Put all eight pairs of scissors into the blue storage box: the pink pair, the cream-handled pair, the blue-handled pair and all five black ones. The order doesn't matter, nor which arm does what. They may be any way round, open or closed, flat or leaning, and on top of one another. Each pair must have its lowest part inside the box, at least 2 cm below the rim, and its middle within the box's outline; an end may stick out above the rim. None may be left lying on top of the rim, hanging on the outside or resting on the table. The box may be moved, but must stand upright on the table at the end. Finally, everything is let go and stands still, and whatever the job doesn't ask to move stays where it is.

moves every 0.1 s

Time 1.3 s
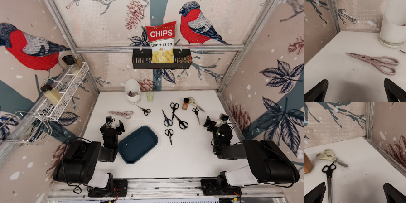C550 R605673359527521594595507471087 L430676355472526593596504527086

R493506512488499500461 L499504513493495491469
R486512524477497500461 L498508525487491482469
R482513532466495501480 L497509534481484475484
R481517530459495501500 L497515530476480471500
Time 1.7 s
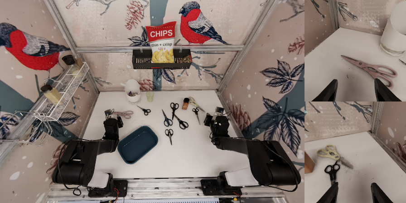C550 R602672370523536590596503474048 L431673366471536589593491534056

R483530519452493502500 L496527520471475471500
R482541510447492502500 L495538512467472471500
R481550504443489503500 L495544506465469473500
R479548500443488504500 L494541502465466475500
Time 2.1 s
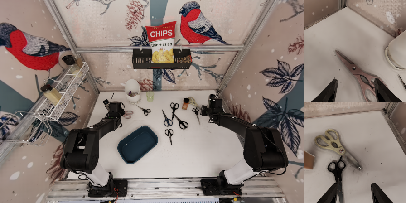C550 R597676382516571569598496481048 L431676378467563570577475559056

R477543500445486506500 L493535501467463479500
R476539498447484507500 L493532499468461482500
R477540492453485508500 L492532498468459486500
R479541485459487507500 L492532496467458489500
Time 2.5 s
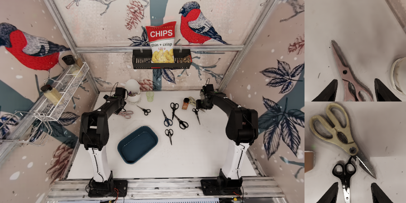C550 R593685392506592539600496494048 L431680389464582546552476582056

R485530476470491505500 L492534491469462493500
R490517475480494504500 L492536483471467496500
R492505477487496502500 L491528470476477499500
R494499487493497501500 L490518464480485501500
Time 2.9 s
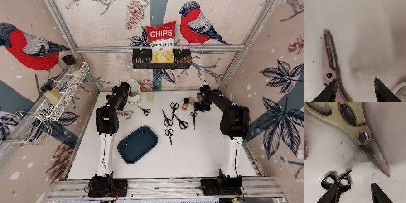C550 R590692387501598517600499500048 L432690396463591518521490597056

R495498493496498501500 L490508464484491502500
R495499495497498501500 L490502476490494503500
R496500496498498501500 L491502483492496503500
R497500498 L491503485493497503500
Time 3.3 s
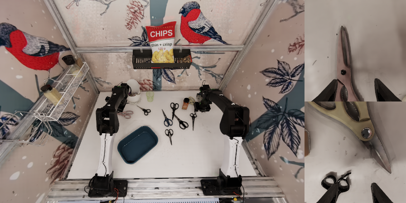C550 R589692386500599515600500502048 L431690391462592510517496599056

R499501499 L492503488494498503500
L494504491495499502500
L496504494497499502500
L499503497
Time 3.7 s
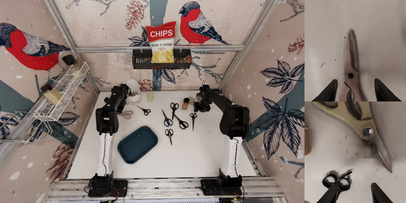C550 R589692385499599514600500502048 L429691389460592505515501599056

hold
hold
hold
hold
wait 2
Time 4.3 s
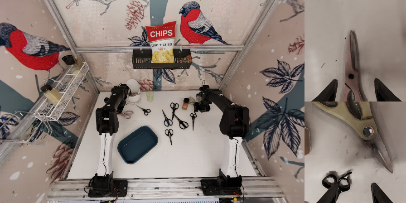C550 R589692385499599514600500502048 L429691388459591505515501599056

L501504498499501500500
L501505498499502500500
L501506498
L501504500501503499500
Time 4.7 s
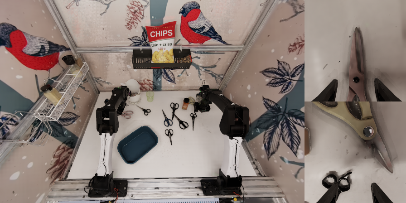C550 R589692385499599514600500502048 L429695386459591501515506599056

L501501502503504499500
L501497504504504499500
L501494506505504499500
L502496505504503499500
